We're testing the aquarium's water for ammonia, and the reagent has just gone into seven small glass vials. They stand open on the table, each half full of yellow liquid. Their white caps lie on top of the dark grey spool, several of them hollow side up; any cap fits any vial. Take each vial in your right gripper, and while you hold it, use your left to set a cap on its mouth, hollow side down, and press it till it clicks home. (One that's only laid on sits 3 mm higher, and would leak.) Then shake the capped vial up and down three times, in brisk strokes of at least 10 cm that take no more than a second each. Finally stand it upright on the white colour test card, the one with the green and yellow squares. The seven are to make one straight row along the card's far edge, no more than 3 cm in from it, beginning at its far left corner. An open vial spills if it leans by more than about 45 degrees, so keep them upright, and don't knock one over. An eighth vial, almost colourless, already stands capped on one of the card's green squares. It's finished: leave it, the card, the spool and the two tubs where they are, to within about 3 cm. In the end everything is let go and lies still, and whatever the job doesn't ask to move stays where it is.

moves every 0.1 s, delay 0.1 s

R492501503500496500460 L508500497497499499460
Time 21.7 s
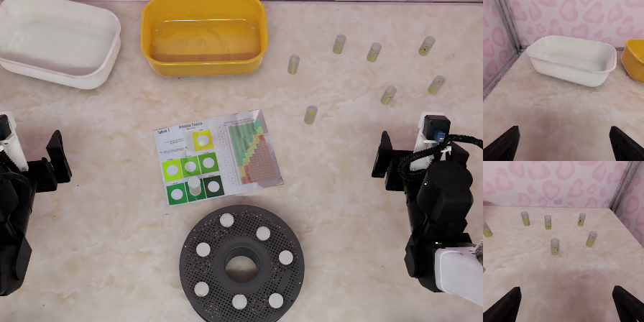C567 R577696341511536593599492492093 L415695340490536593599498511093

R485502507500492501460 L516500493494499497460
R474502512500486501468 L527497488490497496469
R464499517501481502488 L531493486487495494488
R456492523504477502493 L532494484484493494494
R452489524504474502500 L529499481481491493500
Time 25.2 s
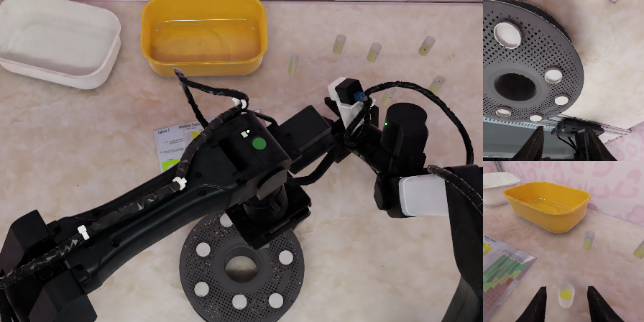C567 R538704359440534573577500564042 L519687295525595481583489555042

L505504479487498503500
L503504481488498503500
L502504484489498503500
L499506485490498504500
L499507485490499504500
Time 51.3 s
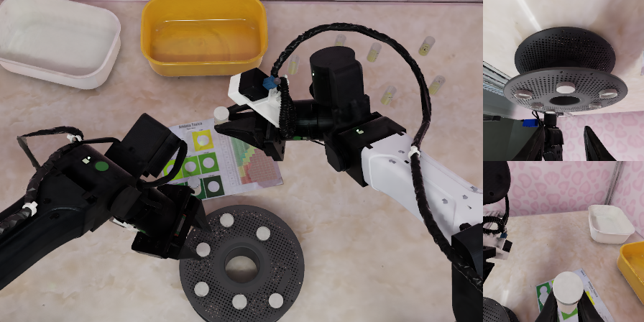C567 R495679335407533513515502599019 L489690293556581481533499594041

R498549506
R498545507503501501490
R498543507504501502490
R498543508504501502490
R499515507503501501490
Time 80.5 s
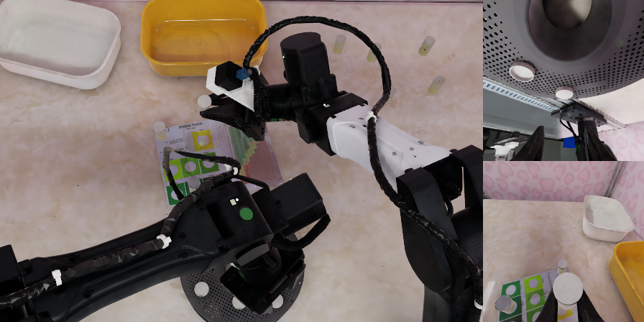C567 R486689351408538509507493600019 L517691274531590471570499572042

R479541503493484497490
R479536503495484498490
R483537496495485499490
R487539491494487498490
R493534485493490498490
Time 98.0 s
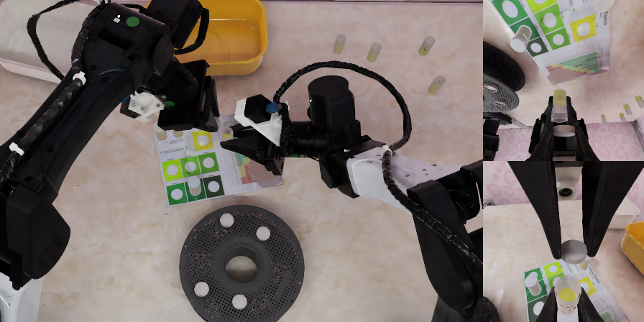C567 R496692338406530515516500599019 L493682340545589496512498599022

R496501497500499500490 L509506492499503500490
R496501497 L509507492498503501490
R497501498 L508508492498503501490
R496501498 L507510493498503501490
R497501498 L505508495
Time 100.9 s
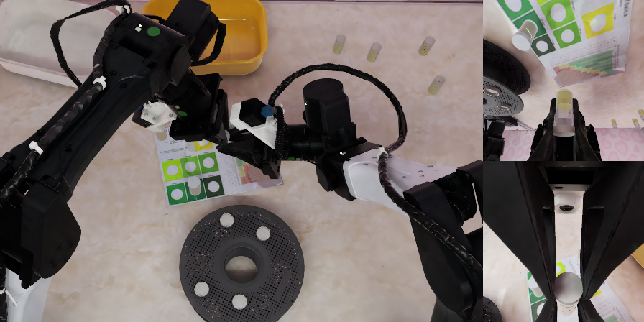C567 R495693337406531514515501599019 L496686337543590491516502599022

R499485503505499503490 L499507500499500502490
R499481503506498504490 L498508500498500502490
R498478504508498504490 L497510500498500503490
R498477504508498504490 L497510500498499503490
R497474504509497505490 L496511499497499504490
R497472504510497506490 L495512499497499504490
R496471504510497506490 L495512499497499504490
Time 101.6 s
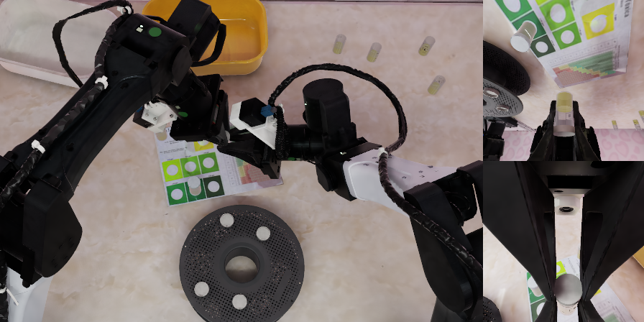C567 R495693337406531515516501599019 L496687337543590491517502599022

R496468505511497506490 L494514499497499505490
R496465505512496507490 L493515498497499506490
R495464505513496507490 L493516498497499506490
R495461505514496508490 L491518498496499506490
R495458505515496508490 L490519498496499507490
R495458505515495509490 L489520498496499507490
R494455506516495509490 L488521498495499507490
R494452506517495510490 L487523498495499508490
R494451506518495510490 L487523497495499508490
R493448506519494511490 L486525496494499509490
R493445506520494511490 L485527496494499509490
R493444506520494511490 L484527496494499509490
R493441506521494512490 L483529495493499510490
R500500500500500500490 L500500500500500500490
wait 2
R500498500 L497501502
R500498500 L497501502500499501521
L498501502500499501521
R500501501 L496499502500499501518
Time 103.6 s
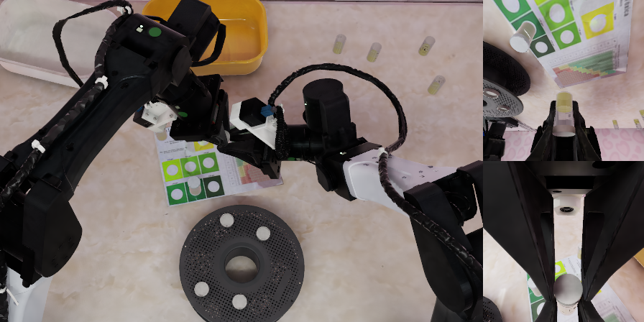C567 R495693337406531515516501599019 L496688337543590490517502599041

R500505500 L494497501
R500516500 L484494502
R500527500 L474492504
R500511500 L471491504502501500500
R500494500 L475487502504502500500
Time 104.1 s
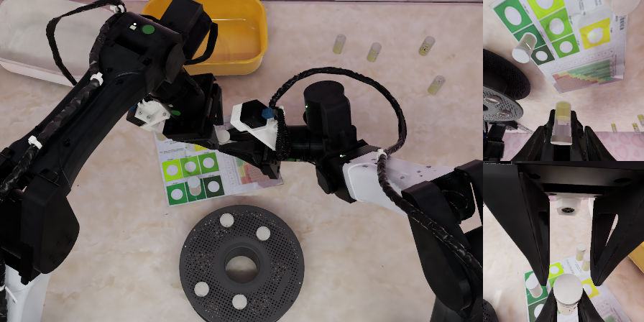C567 R495695337406530515516499599019 L489690339541590490515504599041

R500476499 L482483499506504499500
R500461500 L488478498511506499500
R499451502 L492475499516508499500
R499452502 L495476501519509499500
R500458499497500499490 L496477506521509499500
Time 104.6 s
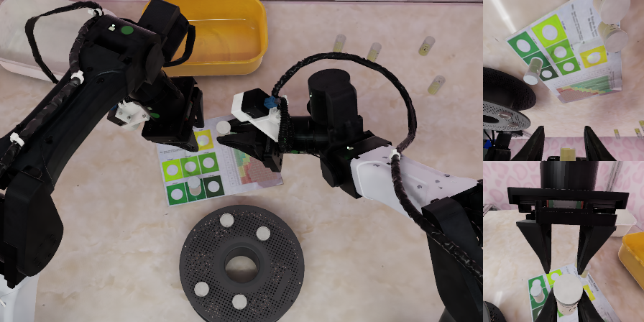C567 R495678337406529516516496599019 L484690337539592494522497597041

R500462498495500498490 L496479508522509499500
R500463497494499498490 L497480509522510499500
R499490499495499498490 L497480509523510499500
R499519498495499498490 L498479510524510498500
R499543498495499498490 L499478510524510498500
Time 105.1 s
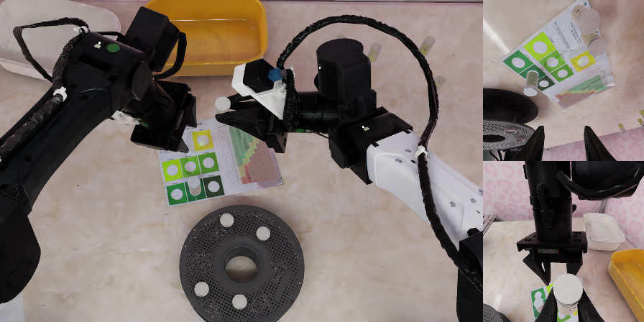C567 R495668337406529517516496599019 L481690337537593505532483593041

R499555499495499498490 L499477511524510498500
R498559502496499498490 L500476512525511499500
R497555503 L499477512525510499500
R497552503 L499477513525510499500
R498551503 L499476513525510499500
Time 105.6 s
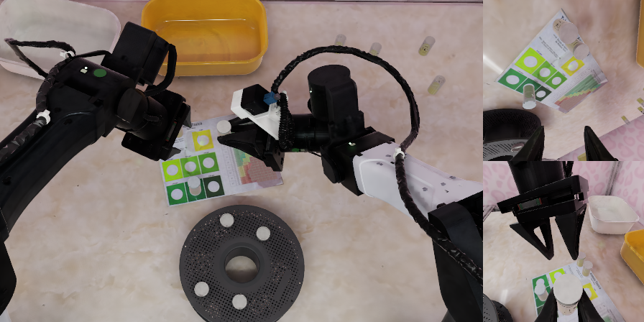C567 R495689336406532515516502599019 L478690337538591519543465583041

R498551503 L499476514525510499500
R498521503 L499475514526510498500
R499491502 L499475515526510498500
R499467502 L499474516526510498500
R499454502 L499472517527510498500
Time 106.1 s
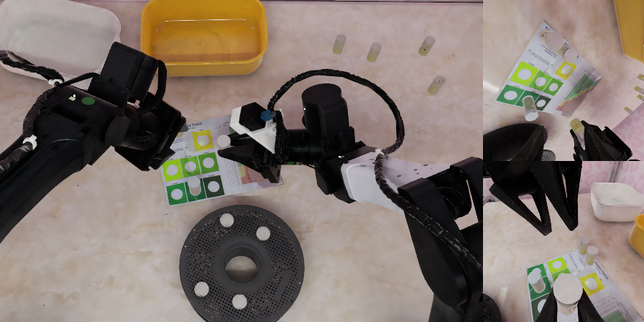C567 R495692336406532515516501599019 L477691337540586531553451569041

R499448503 L498472517527510499500
R499453501 L497472517527510499500
R500459499 L498471518528510498500
R500462498496500498490 L498471518528510498500
R500462498496500498490 L498470518528509498500
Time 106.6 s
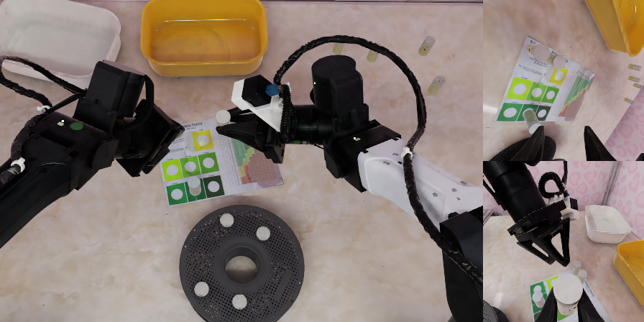C567 R495672337406529516516497599019 L474692338543580541561440552041

R500490498496499498490 L499468518528509498500
R499518498496499498490 L499467518529510498500
R499543499495499498490 L499466518529510498500
R498556500496499498490 L499466518529510498500
R497560502497499499490 L501465517529511497500
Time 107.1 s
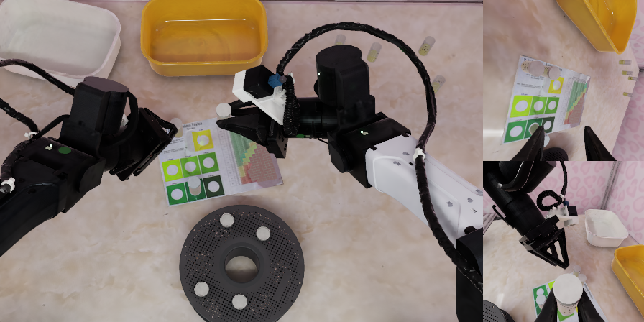C567 R496675336406530516516499599019 L472692339546573551566434535041

R497556503 L501464516529511497500
R497550504 L501463515530512497500
R497548504 L502462515530512497500
R498548504 L502461515530512497500
R499521502 L502461515531512497500
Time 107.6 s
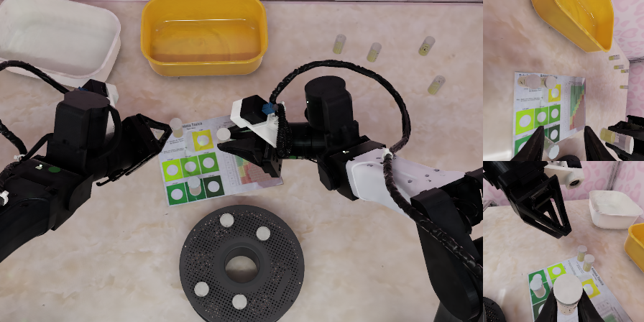C567 R495695336406531515516501599019 L469693340552562558570429513041

R499491502 L502461514531512497500
R499468502 L502460513531512498500
R499455502 L502459514531512498500
R499448502 L501460513532512498500
R499452501 L501463512531512498500
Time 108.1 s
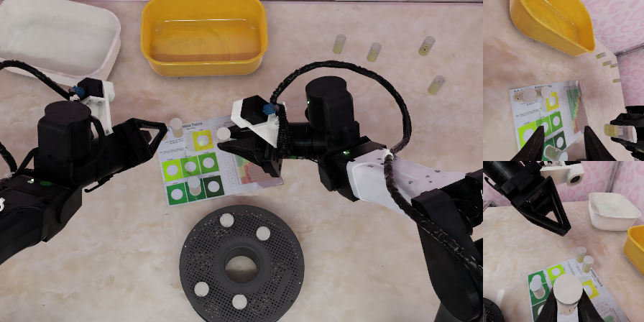C567 R495685337406529516516497599019 L468691342559551563570429492041

R500458499496500498490 L501466511530512499500
R500462498495500498490 L501468510530512499500
R500463497494499498490 L501470509529512499500
R500491498495499498490 L500470508530512499500
R499519498495499498490 L501469508530513500500
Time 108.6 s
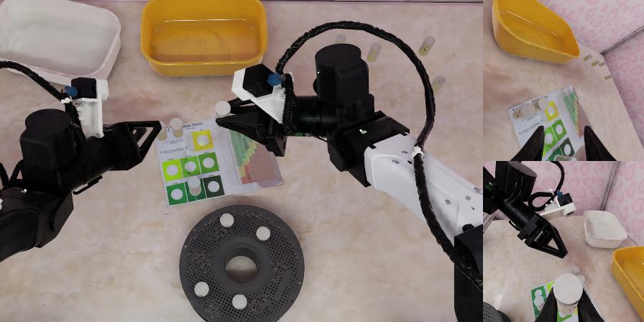C567 R495667337406528517516496599019 L466691343566538565568433471041

R499542498495499498490 L501468507530512500500
R499555499495499498490 L500467506531513500500
R498560502496499498490 L500468505531513500500
R497556503 L499470504530512500500
R497552504 L500470502530512501500
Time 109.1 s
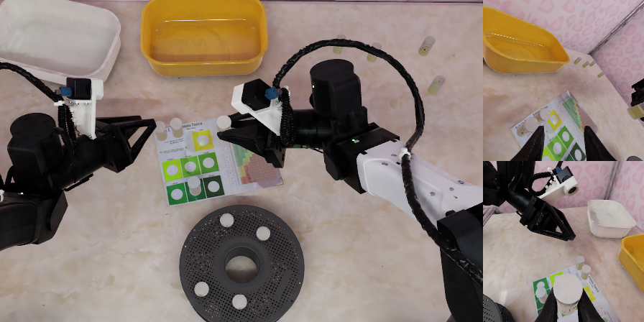C567 R495684336406532515516502599019 L464690345573525564563441450041

R498550504 L500470501531512501500
R498550503 L499470501531512501500
R499521503 L497471501532513502500
R499492503 L496471501534514502500
R494480515503494501490 L497469501535514502500
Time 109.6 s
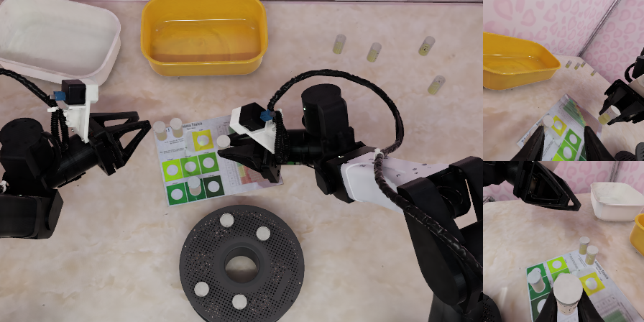C567 R495696336406532514516502599019 L461690345581512558556454431041

R488480526503490501490 L498467502536514502500
R484494534502487501490 L500466501531511502500
R485521530498485499490 L501467500525508502500
R488547523493484496490 L502470499520505501500
R490552520492484496490 L501475500516503501500
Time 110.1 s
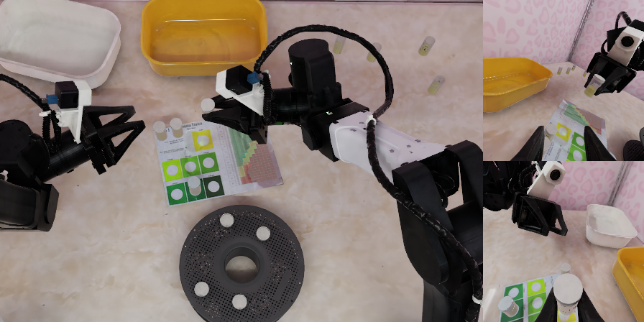C567 R487692352405529503502494600019 L461687345586502551549467419041

R489549513494484498490 L501477501514502501500
R490543507495484499490 L500480502512501501500
R494537499494487499490 L500482502511501501500
R496535494494491499490 L499486501508500501500
R498532490493494500490 L499490501505500500500
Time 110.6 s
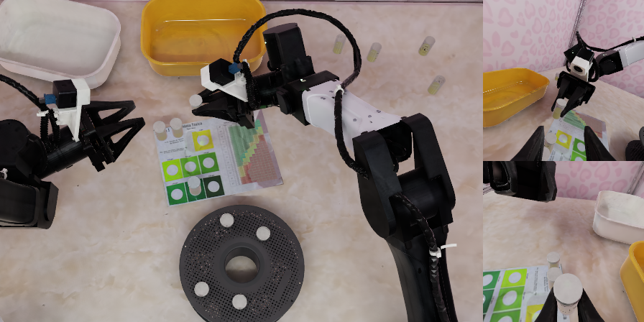C567 R483703357405532492489494599019 L461683346587498549547476415041

R498529491494495500490 L499494500
R496528492494496500490 L500495500
R495525493495496501490 L500497500
R495522493496497501490 L500498500
R494520494497497501490 L500498500
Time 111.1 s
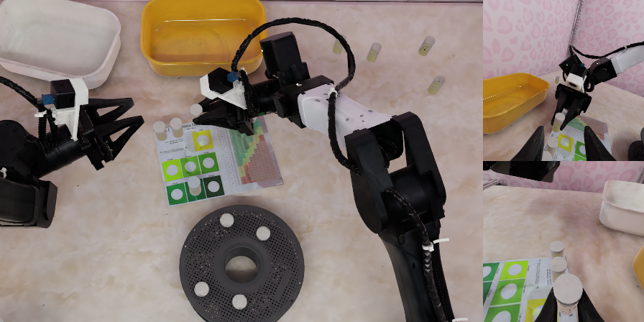C567 R482708357406532490488495599019 L461682346587497549547478415041

R495521494496497501490
R495524493495497501490
R495526493494497500490
R496522493494497500490
R497517494495498500490
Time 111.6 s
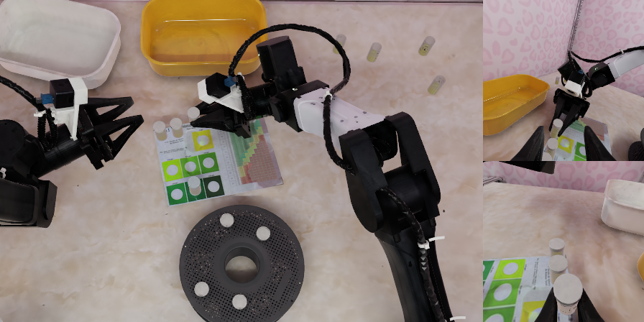C567 R481711356406532490487494599019 L461682346587497549547478415041

R498513495495498501490
R498513495495498501490
R498513494495498500490
R499514493494498500490
R499513494495498500490
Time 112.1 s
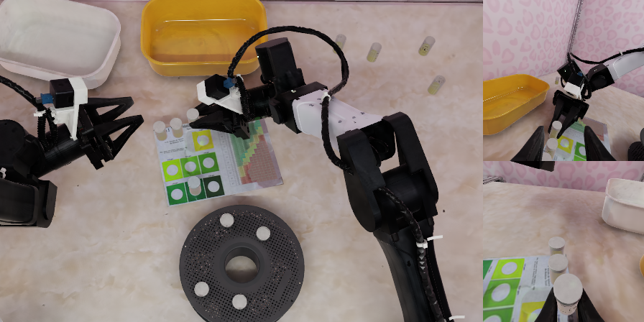C567 R481712356406531490487495599019 L461682346587497549547478415041

R499509495496498500490
R499503497497499500490
R499499499
hold
hold
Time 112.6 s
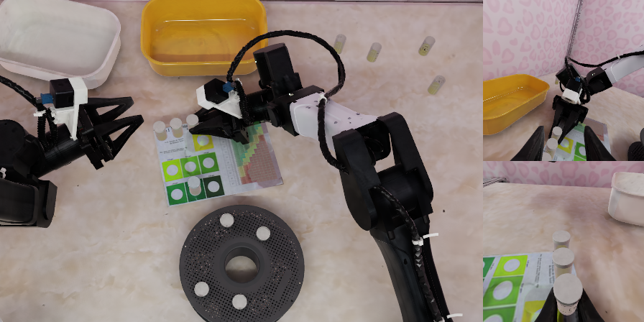C567 R480715355406531487486498599019 L461682346587497549547478415041

hold
hold
R501500500500500500523
R500499500501500500523
R500499500501500500519
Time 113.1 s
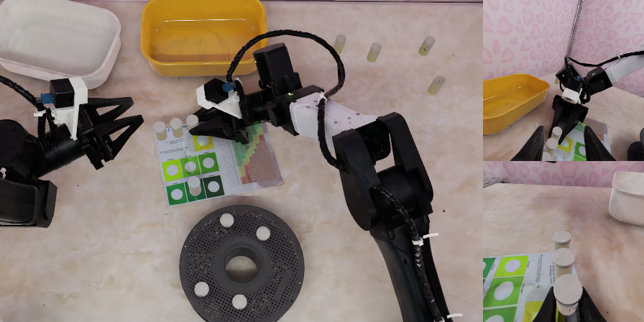C567 R480715355406531487486499599041 L461682346587497549547477415041

hold
R504491501
R508484502
R512473501500502499500
R516461501501504498500
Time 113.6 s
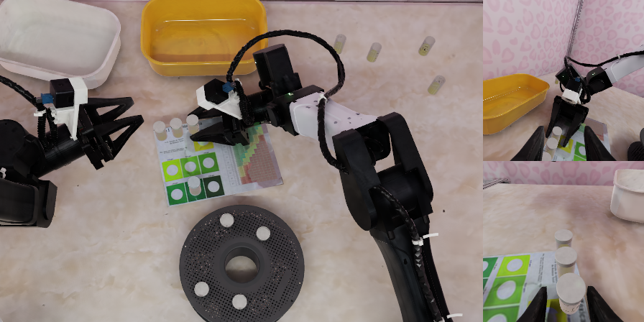C567 R481715354406532486486502599041 L461682346587497549547477415041

R516453491502509495500
R518452483502514492500
R518460477502518489500
R515467479502520487500
R511475477502521486500
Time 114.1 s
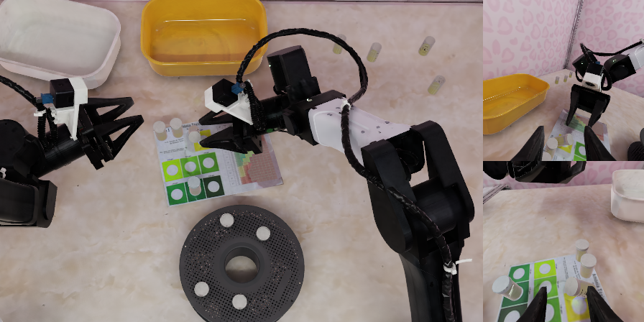C567 R487702343408540495498507600041 L461682346587497549547477415042

R511479476502522486500
R513481476502523486500
R514481478502524486500
R515481478502525486500
R516482477502525486500
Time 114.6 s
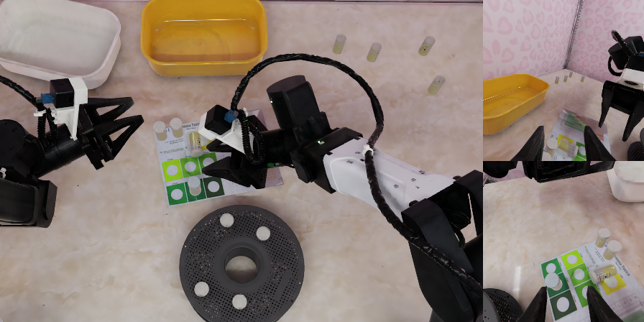C567 R490695328418555511519509598041 L461682346587497549547477415042

R518486475500526485500
R520490474499526485500
R522495474499526485500
R523498476499525485500
R521500485500521488500
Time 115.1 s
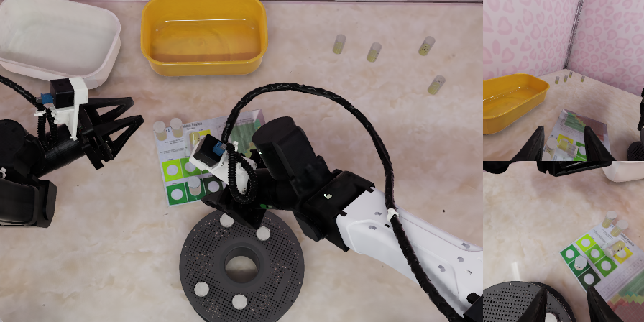C567 R492690312432568526541507591041 L461682346587497549547477415042

R520501490500519489500
R520503493501518491500
R518502493502515492500
R516501495502513494500
R514499498503512495500
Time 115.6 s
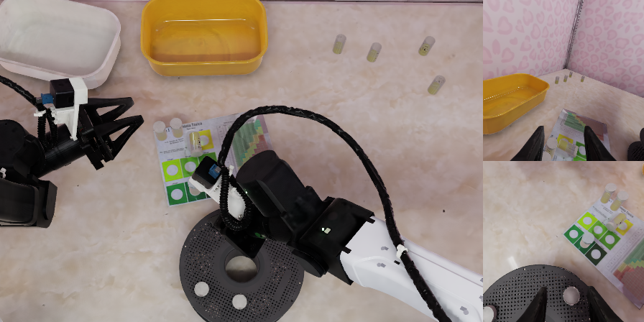C567 R495691305444577532554504584041 L461682346587497549547477415042

R513499500504511496500
R512501501504510496500
R511501502504509497500
R510502504504508498500
R509503505505506499500
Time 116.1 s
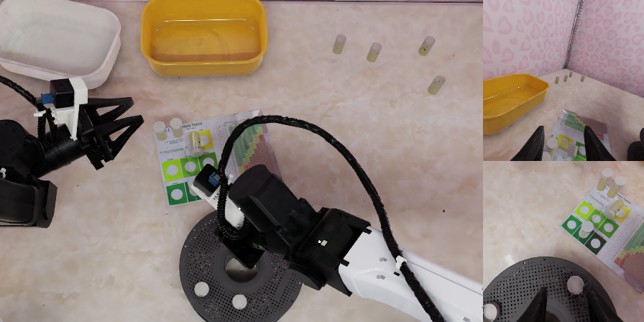C567 R497694303450580534559503580041 L461682346587497549547477415042

R508502506505505499500
R506498507505504500500
R503494509506504501500
R503494509506504501500
R503494509506504501500
R503494508506504501500
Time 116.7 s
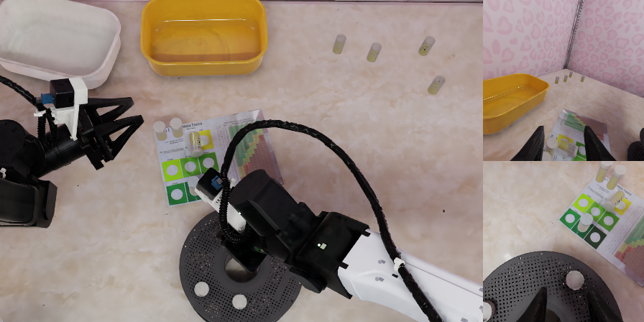C567 R498695303452580535561502579041 L461682346587497549547477415042

R502494507505503501500
R501494505504502501500
R500494503503501502500
R500497502
hold
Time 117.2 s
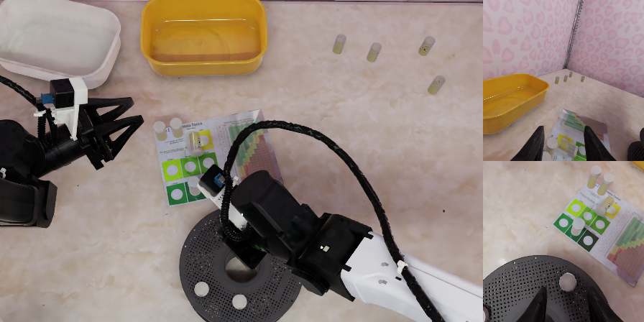C567 R498693305451578540563499578041 L461682346587497549547477415042

hold
hold
R498503507498504499500 L496500502500499500500
R495504516497507498500 L492500503500498500500
R490506528495513497500 L489500504
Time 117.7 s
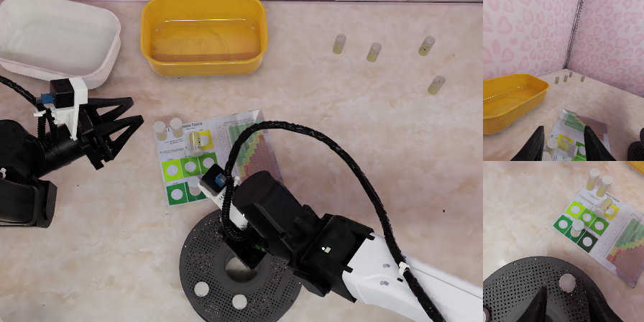C567 R498694306452578540564500577041 L461682346587497550548477415042

R487506538494518497500 L488500505500497500500
R488506543493521496500 L490500504
R491506544492523495500 L493500503500498500500
R493507543492523495500 L493500503
R495509541491523494500 L492500504500498500500
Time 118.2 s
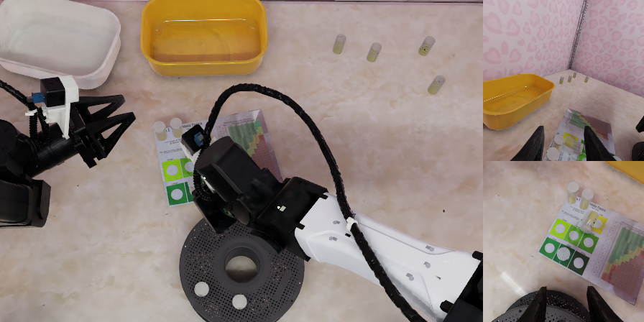C567 R488694323464581545581503559041 L457682347585497553551477417042

R497512540490523493500 L494500503
R498514540490524493500 L496500503
R499516537490523493500 L498500502
R502518531490521492500 L498500502
R506517522491517492500 L498500502
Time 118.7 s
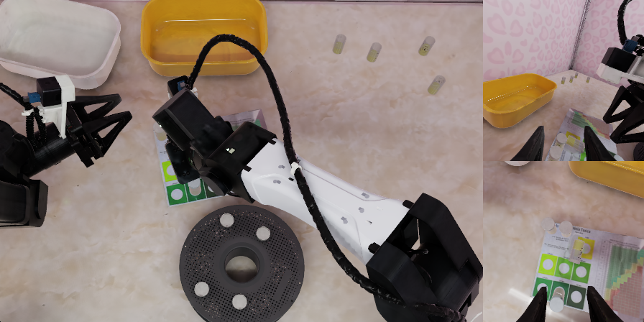C567 R481696339477586546593505536041 L456682347585497553551477417042

R509518516491515492500 L498500502
R510518513492513493500 L498500502
R510517512493511493500 L499500502
R511519510493510493500
R511519507494509493500
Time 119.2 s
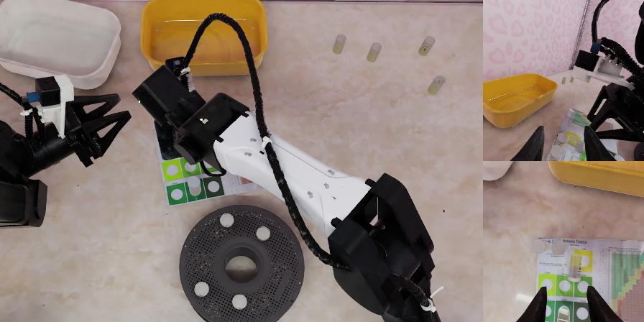C567 R480698345485589544597505524041 L456682347584497554552477417042

R511518505495508494500
R511518503495507494500
R510518503496506495500
R509518503496505495500
R510519503497504495500
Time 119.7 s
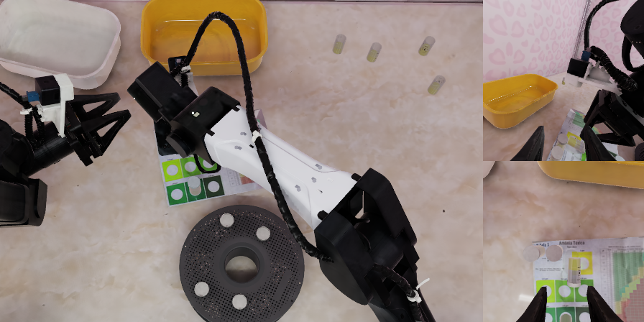C567 R480702345488590542598504518041 L456682348584497554552478417042

R510516503497503495500
R509513502498502495500
R509512502498502496500
R509512502498502496500
R509512502498502496500
R509512502498502496500
R508511502498502496500
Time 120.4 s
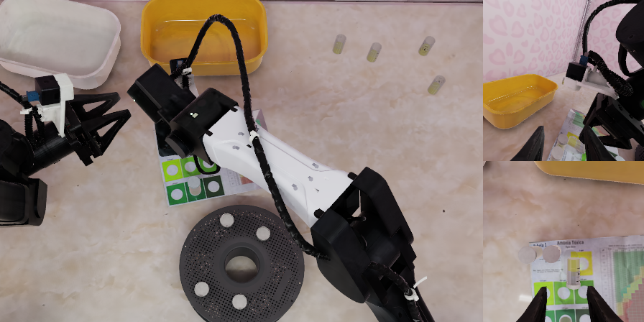C567 R481703346490590542598503517041 L456682348584497554552478417042

R507509501498501496500
R504503500
R501497500
R499495501
R499496500
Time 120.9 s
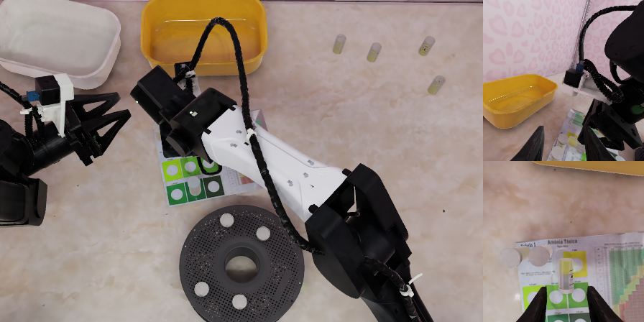C567 R483706346494591541599500516041 L456682348584497554552477417042

R499498500
R499498500
R499498500
hold
hold
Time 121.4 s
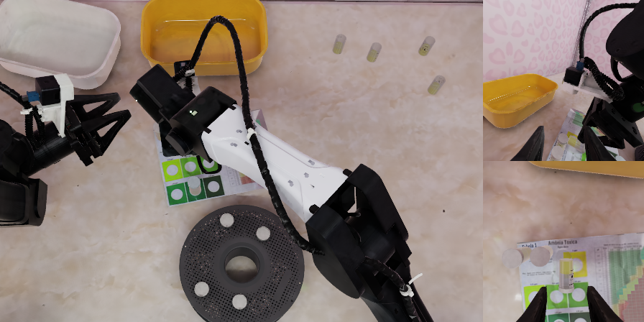C567 R483706346493591541599500516041 L456682348584497554552477417042

hold
R500507500
R500515499
R500523500
R501530499
R500528500
R499526500
R499523500
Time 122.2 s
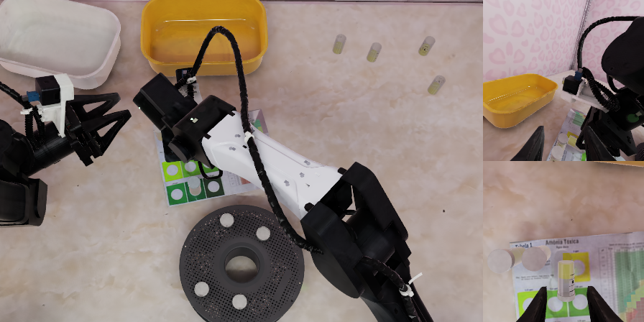C567 R483712346493591541599500516041 L456682348584497554552477417042

R499521500
R500519500
R500518499
R501516498
R502515498
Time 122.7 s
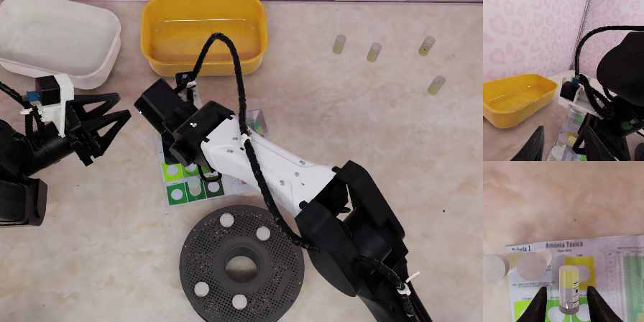C567 R482714347493591542599501516041 L456682348584497554552477417042

R502514498498500500495
R502514497498500499495
R502514497498500499494
R502515497
R502513497498500499495
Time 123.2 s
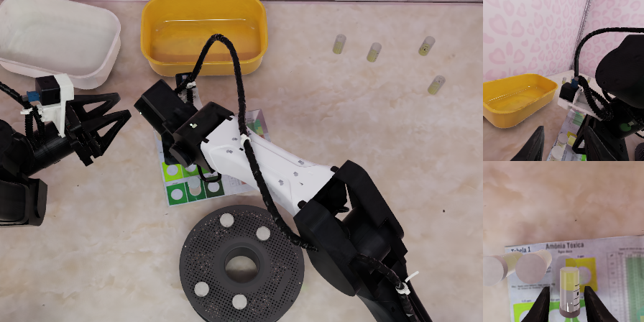C567 R483717346493591541599500516033 L456682348584497554552477417042

R501508498
R500503499500500501468
R499499500500500501469
R500499500500500501480
R500500499500500501480
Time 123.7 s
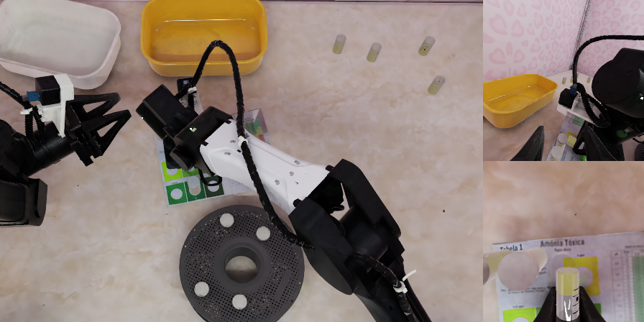C567 R483718346494591541599500516021 L456682348584497554552477417042

R500491499500500501480
R501483498
R502472498499502500490
R504462498499504500490
R513458499500512501490
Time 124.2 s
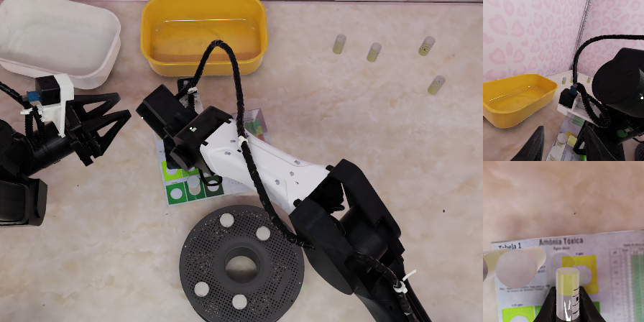C567 R483717346495592539599499515021 L456682348584497554552477417042

R523459501501519502490
R535464500501525501490
R541465503503529501490
R544468502503530501490
R545474500503530501490
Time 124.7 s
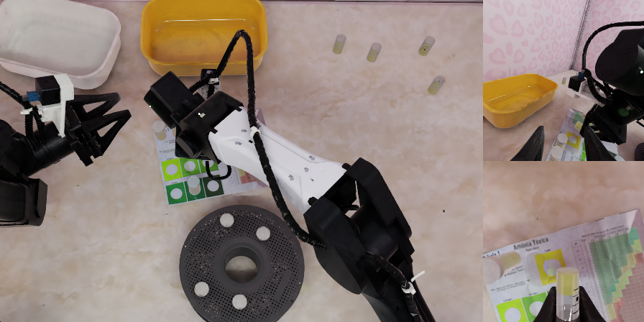C567 R493711346504592538599500489021 L456682348584497554552477417042

R545478499503530500490
R544479499503530500490
R543480499504530500490
R544481499504530500490
R544483498504531500490
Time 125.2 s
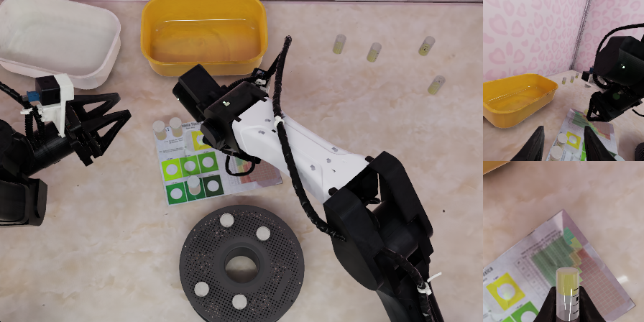C567 R509712346518593533589499455021 L456682348584497554552477417042

R544484499504531499490
R543488498504530499490
R540490497503528498490
R530489497503521498490
R521492498503517498490
